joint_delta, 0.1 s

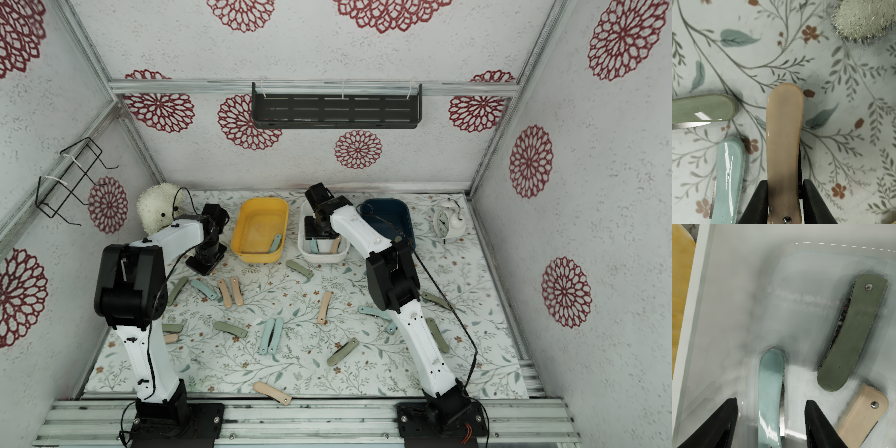R joints 29 147 133 -54 -3 23, 515 -1 53, 37 24 -90, 17 -97 -19, 49. L joints -5 117 82 -51 -21 -68, 397 327 40, 12 31 -94, 90 -43 -3, 23. Camera -125 -53 879, 64 -1 -77, -1 -100 1

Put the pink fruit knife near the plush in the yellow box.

R525387430455537557501 L496446568434522628477
